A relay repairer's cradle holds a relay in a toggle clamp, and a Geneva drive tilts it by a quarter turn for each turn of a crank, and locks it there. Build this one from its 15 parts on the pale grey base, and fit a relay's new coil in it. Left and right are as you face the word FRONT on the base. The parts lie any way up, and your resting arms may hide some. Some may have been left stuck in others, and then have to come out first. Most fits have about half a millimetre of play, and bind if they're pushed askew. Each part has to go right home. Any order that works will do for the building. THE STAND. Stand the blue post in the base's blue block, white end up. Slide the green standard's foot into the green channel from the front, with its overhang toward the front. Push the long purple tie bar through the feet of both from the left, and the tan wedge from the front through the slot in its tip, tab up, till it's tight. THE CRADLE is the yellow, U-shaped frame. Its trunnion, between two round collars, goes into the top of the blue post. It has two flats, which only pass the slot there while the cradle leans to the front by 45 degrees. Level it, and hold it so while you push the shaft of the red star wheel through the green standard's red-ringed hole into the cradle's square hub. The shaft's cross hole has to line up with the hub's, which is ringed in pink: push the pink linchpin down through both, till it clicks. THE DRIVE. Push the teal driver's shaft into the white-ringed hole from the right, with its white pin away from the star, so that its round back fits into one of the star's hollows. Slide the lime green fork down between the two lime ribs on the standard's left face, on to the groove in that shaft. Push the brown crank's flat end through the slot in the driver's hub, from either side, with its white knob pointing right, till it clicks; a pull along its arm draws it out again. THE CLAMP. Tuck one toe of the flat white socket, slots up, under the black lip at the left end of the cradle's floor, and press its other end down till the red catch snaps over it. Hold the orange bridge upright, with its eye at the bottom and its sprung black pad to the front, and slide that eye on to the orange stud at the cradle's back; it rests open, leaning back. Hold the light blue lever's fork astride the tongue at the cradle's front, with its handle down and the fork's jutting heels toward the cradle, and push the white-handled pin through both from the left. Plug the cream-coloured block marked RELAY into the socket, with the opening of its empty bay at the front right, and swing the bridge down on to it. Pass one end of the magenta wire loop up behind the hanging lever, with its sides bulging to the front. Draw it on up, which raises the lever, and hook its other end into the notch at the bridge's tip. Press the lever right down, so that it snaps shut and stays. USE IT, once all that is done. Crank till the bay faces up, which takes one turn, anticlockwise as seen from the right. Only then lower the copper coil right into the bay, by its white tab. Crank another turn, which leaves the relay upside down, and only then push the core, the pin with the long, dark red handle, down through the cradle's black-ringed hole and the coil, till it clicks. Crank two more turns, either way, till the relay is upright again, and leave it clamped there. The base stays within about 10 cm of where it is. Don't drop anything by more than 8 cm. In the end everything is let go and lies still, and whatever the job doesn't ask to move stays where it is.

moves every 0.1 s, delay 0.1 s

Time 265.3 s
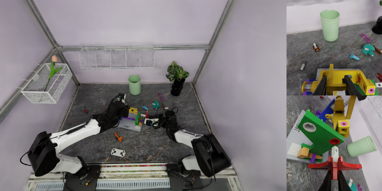C551 R509692359425535556519430568014 L469669371520550584597499477027

L500503501
L500503501
L500502501
hold
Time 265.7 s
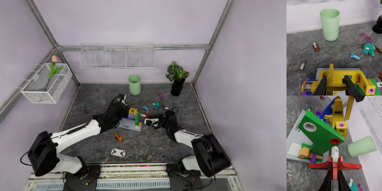C551 R509692359425535556519430569014 L469671370520550584597499477027

hold
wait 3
L501502500
L501503500
L501505500
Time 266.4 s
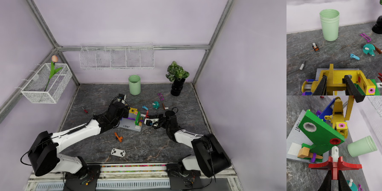C551 R509692359425535556519430569014 L469671371521550584597499477027

L501505500499500499490
L500504501
L499504502
L498504502
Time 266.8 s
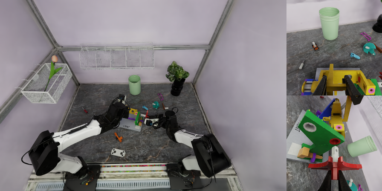C551 R509692359425535556519430569014 L469672371521550584597499477027

L499504501
L500501501
L500498501501499500490
L500497501
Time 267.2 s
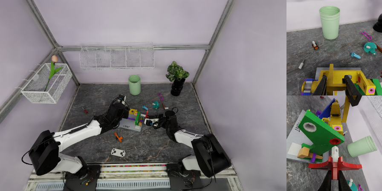C551 R509692359425535556519430569014 L469674371521551584597499477027

L500497501
L499497501
L499497501
L499497501
L500497501
L499497501
L499497501
L499497501
L499498501
L499497501
L499497501
L500498501
L500501500500500499490
L501503500
L501505500
L502507499500501499490
L501508499
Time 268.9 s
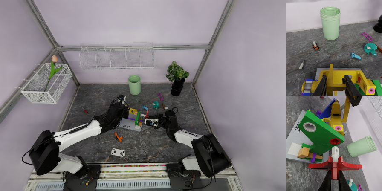C551 R509692359425535556519430569014 L468673371520550584597499478027

L501509498
L501509498
L502509497
L502508497
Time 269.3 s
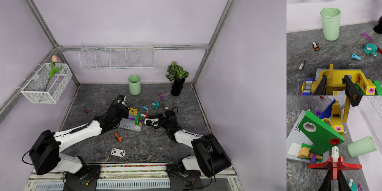C551 R509692359425535556519430569014 L468674371520549585598498478027

L502508497
L502507498
L501506498
L502505498
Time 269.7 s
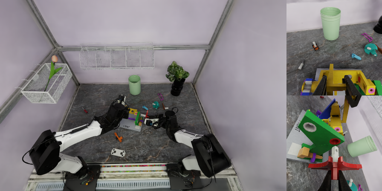C551 R509692359425535556519430569014 L468675371520549585597498478027

L502503498
L502501499
hold
hold
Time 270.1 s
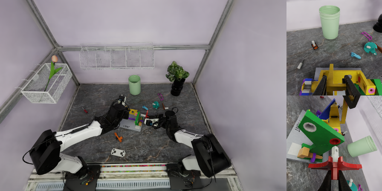C551 R509692359425535556519430569014 L469675371521550584597498477027

hold
L500502500495501502490
L501503501490501503490
L500504502486501504490
L499505503484501505490
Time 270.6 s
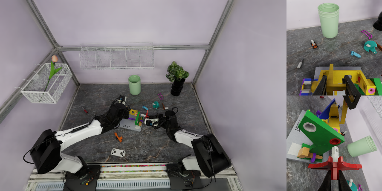C551 R509692359425535556519430569014 L469676371521553582597499476027

L499505503480500505490
L499505504477500505490
L499506504475500506490
L499506504474500505490
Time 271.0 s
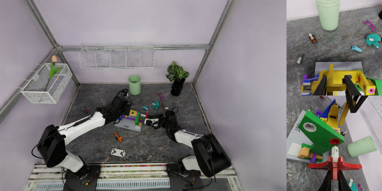C551 R509692359425535556519430569014 L470677374518569570597499476027

L499506503474500506490
L498506502474500505490
L498506501475500506490
L498505500475500506490
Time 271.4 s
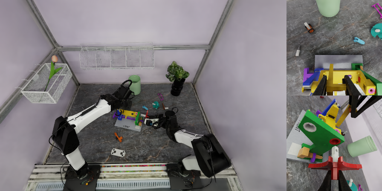C551 R509692359425535556519430569014 L471679378513586550597499477027

L498505500480500505490
L498505499484500504490
L498504499488500503490
L498505500489500503490
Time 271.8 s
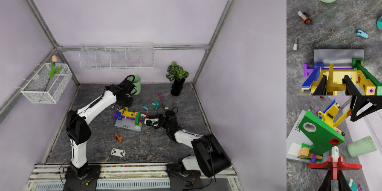C551 R509692359425535556519430569014 L471682380508594533597499477027

L498505500491501502490
L498504500494501502490
L497503499496501501490
L497502499497500501490
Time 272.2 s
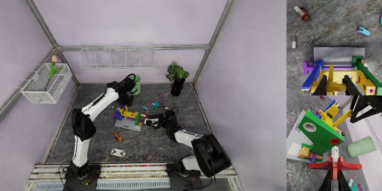C551 R509692359425535556519430569014 L471682380507596526597500477027

L498502499
L497502499
L497502499
L498502499
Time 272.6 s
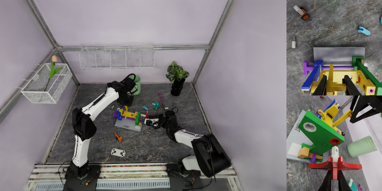C551 R509692359425535556519430569014 L471683380507596525597499477027

L498502499
L498502499
L498502499
L498501499
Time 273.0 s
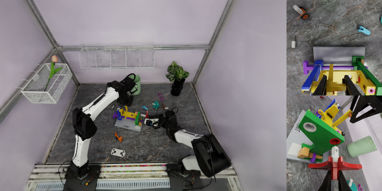C551 R509692359425535556519430569014 L471683380507597525597499477027

L498501499
L498501499
R498499500500499499490 L500500498501501500490
R496499499500498498490 L503499498503501499490
R494497499500497498490 L503499498503501499490
R493494501501497498490 L503499499
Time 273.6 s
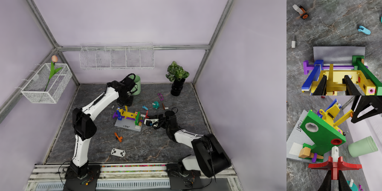C551 R508693358425536555517430569014 L471683380507597525597499477027

R493493503 L502499500
R494494504 L502499499
R496496504 L502499499
R498497504 L503499499
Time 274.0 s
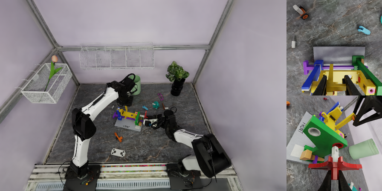C551 R507692358424536554515429569014 L471683380507597525597499477027

R499497505
R499497504
R499497504
R499498504
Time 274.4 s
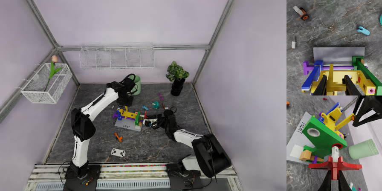C551 R506692358424536554515429569014 L471682380507596526597499477027

R499500502
R500502501
R500503500
R500502500
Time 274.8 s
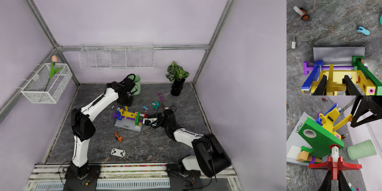C551 R506691359424536554515428568014 L471682380507596526597499477027

hold
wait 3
R499499501 L500500500
R498499502 L499500499
R497499502
